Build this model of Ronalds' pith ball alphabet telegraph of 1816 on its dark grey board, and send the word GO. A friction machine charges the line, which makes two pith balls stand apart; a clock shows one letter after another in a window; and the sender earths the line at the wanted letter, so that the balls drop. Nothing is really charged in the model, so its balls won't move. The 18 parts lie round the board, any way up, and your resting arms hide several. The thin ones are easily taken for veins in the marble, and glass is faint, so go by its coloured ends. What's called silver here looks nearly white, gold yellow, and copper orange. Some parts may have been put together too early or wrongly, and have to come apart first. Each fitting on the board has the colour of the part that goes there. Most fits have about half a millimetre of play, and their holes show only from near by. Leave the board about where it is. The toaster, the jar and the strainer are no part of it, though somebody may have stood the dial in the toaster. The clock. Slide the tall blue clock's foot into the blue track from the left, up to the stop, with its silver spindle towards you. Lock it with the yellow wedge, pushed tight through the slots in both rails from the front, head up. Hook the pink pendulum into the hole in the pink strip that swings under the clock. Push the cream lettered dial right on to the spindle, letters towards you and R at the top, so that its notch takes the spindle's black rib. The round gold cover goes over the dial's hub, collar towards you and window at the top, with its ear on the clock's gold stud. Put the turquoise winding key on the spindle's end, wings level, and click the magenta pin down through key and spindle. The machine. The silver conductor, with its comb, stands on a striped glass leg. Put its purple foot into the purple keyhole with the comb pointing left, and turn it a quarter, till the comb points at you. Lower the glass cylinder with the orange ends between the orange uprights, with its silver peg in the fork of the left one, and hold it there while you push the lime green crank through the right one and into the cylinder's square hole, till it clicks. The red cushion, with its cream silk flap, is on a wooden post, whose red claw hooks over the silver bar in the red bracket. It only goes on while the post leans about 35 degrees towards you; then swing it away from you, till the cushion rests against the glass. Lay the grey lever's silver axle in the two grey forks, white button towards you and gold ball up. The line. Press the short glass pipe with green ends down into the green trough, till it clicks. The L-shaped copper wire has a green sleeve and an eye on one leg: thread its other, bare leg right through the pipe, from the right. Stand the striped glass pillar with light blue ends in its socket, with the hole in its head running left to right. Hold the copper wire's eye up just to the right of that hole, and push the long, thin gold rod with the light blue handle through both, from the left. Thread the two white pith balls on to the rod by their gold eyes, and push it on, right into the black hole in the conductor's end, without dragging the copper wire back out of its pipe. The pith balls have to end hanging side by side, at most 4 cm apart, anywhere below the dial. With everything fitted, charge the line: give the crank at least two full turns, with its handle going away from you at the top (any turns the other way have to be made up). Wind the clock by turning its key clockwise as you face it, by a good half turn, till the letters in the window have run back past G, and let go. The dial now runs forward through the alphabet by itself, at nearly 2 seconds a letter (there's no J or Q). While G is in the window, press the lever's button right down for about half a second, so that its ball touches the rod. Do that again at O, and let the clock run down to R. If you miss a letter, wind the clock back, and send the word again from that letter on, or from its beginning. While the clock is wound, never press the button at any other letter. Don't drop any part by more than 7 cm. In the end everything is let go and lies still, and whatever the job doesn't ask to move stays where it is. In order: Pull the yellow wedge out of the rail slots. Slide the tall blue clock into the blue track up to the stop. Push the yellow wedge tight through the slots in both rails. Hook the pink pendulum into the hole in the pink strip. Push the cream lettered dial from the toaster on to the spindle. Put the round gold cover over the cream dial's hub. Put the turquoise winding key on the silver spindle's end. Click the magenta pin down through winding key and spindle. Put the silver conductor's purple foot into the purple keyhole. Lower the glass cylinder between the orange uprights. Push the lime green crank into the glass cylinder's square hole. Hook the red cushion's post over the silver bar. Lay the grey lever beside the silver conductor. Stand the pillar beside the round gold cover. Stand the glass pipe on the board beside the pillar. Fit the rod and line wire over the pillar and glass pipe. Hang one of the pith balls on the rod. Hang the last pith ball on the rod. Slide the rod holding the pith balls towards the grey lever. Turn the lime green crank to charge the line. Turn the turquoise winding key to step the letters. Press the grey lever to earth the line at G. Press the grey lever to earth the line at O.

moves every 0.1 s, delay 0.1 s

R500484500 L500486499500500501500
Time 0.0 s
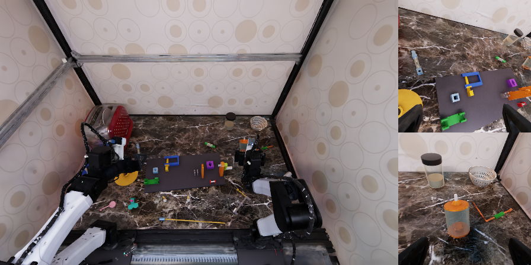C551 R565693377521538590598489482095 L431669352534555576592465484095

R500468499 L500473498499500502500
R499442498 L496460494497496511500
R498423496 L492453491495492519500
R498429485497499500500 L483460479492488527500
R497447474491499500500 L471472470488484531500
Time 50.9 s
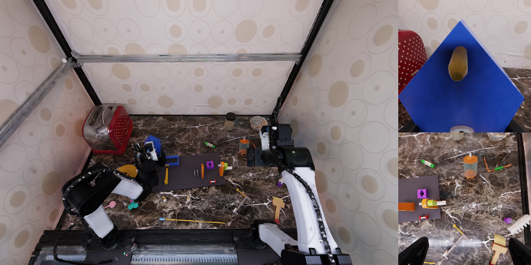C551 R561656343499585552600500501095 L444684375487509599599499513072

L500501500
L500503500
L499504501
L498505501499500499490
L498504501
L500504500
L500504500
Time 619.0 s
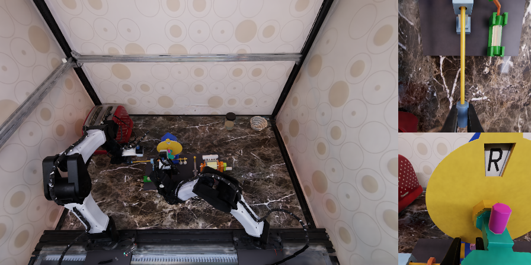C551 R458691367490513599600501510017 L413697359525597502508500400012

R494504495
R494504495
R494504495
R494504495
R494504494
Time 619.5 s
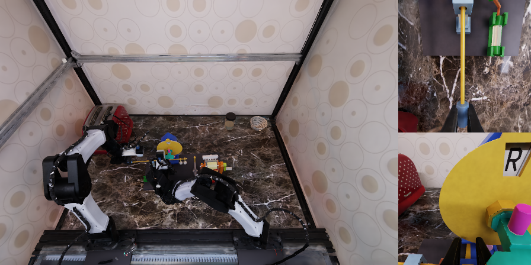C551 R455691367490513599600500510017 L413697359525597502508500400012

R497504495
R499504495
R502505495
R502505496
R502504496
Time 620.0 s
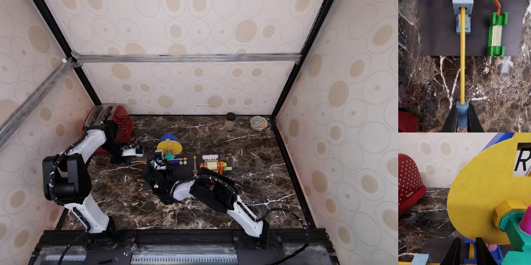C551 R453691367490513599600500510017 L413697359525597502508500400012

R502504495
R501504496
R501503497
R501502499
hold
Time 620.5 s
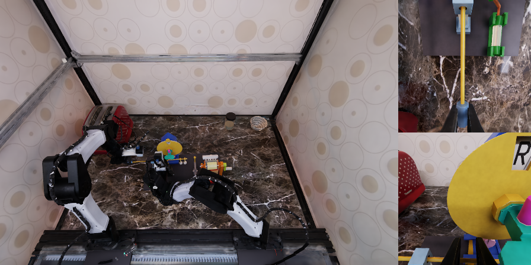C551 R454692366492514599600499509017 L413697359525597502508500400012

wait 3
L503500500
L506500500
L505500500
L507500501
L508500501
L508500501
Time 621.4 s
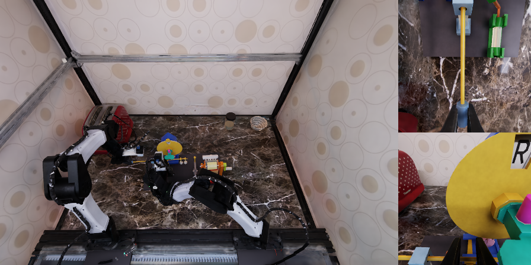C551 R454693366492514599600499508017 L414697359525597502508500400012

L508500501501499500490
L508500501
L507500501
L508500501
L508500501
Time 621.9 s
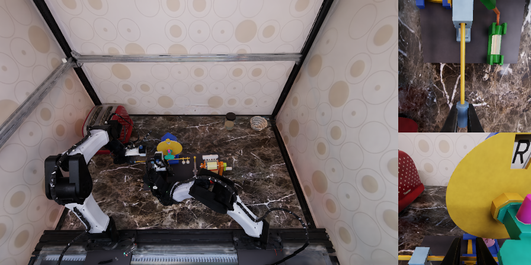C551 R454693366492514599600499508017 L417697360526597502508500400012

L507500500
L504500500
L502500500
hold
hold
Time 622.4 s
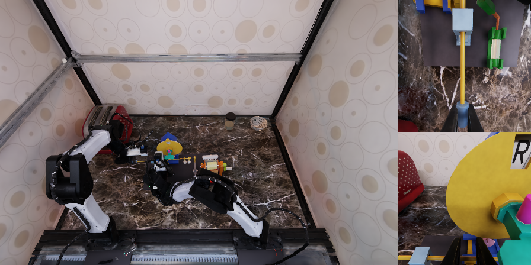C551 R454693366492514599600499508017 L419697360526596502508500400012

hold
hold
hold
R501498493
R503496486
